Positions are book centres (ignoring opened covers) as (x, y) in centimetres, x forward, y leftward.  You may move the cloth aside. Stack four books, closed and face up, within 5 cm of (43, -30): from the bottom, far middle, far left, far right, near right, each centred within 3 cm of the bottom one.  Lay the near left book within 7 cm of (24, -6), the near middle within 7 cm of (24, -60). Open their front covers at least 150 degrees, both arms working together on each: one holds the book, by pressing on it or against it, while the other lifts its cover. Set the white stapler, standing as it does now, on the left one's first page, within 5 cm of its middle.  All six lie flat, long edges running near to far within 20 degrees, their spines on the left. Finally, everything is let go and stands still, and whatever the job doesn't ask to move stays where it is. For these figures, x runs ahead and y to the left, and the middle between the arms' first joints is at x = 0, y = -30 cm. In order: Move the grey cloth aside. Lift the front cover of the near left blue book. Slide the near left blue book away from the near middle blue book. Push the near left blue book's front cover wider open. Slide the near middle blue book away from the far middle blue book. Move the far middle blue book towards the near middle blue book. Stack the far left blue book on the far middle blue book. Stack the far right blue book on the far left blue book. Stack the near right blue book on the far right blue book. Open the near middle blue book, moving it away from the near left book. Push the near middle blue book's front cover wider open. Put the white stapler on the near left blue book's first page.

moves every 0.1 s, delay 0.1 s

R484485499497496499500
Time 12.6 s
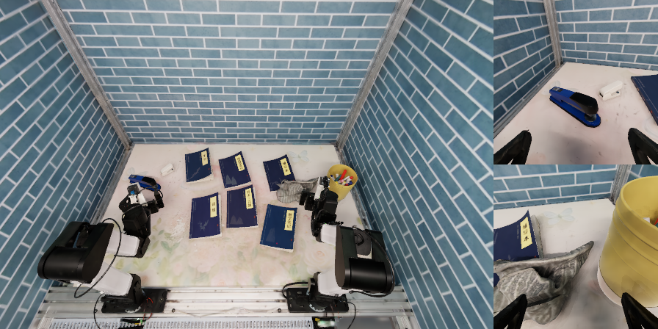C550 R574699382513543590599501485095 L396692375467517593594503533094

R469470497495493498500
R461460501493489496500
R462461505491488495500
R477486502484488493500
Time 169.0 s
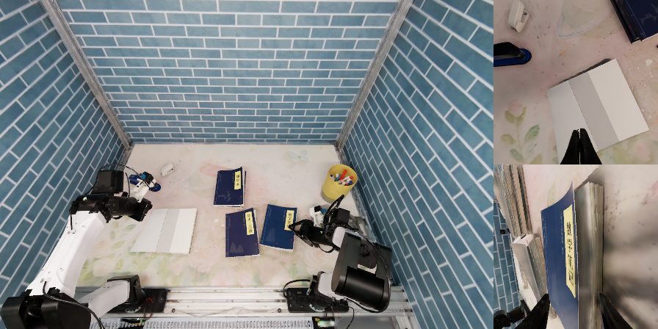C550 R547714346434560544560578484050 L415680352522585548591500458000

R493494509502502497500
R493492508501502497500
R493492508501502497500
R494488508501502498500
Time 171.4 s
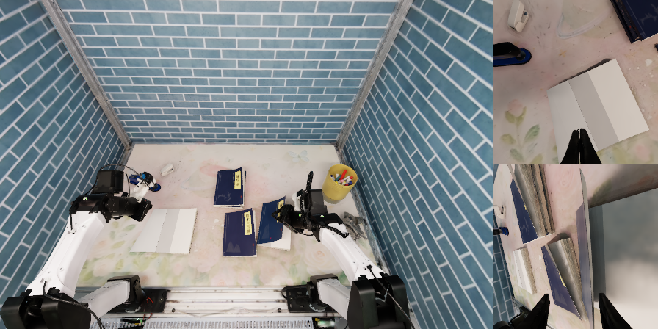C550 R530697350444572541572567481050 L415680352522585548591500458000

R500494505503501499500
R500496503
R500497502
R500497502
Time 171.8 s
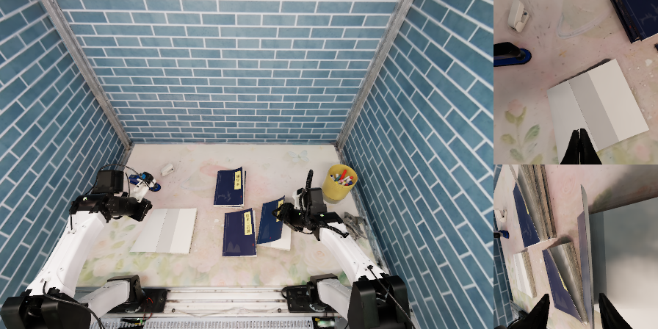C550 R530695351446572543573566481050 L415680352522585548591500458000

hold
hold
hold
hold
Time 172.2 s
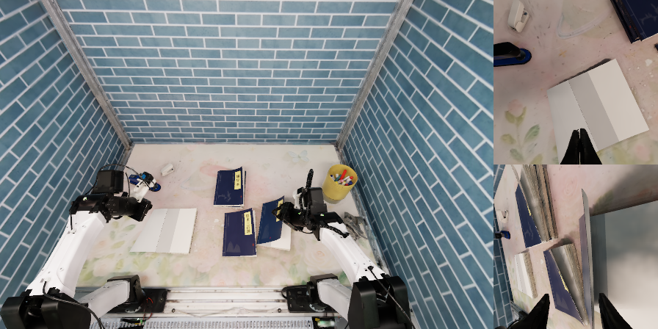C550 R530695352446572544573566481050 L415680352522585548591500458000

hold
R502503499500499501460
R504506499500499501460
R503506499500498501469
R503510497499498501490
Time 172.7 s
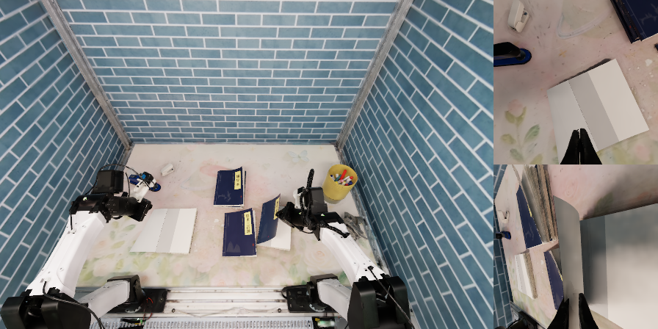C550 R531695352446571544573566482010 L415680352522585548591500458000

R502512495498498501500
R502514494497497501500
R503516493497497501500
R503517493497497502500
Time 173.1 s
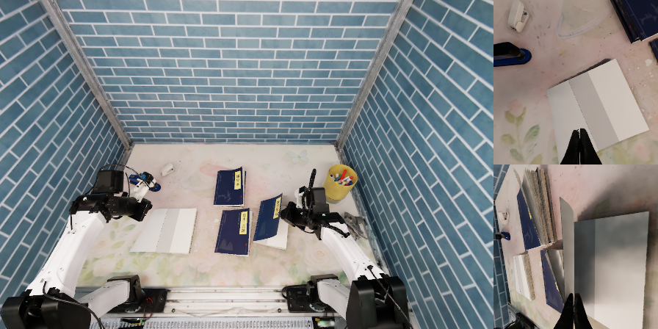C550 R533695353446571546573566484003 L415680352522585548591500458000

R502517492497497502498
R500514493497498502498
R499512493496498502498
R498510493496498502498
